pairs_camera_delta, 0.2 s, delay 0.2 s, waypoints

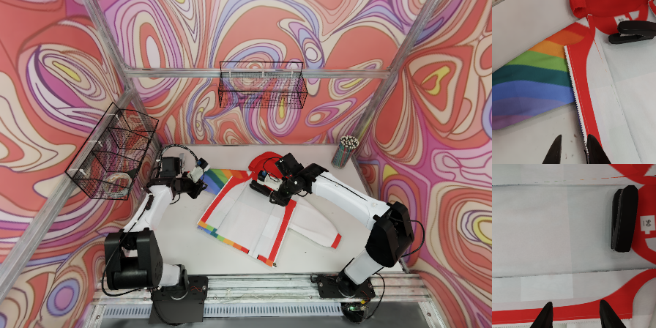R 114 136 821, -36 44 83, 49 -66 56, 38. L -179 87 853, 47 6 88, 75 51 -43, 20. Camera 878, 0 -64 -77

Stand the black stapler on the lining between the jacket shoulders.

R: position x=+0 y=-1 z=+0 rotation rx=+0.0 ry=-0.1 rz=+0.1 grip=+1 | L: position x=+1 y=+0 z=+0 rotation rx=+0.3 ry=+0.1 rz=+0.1 grip=-1
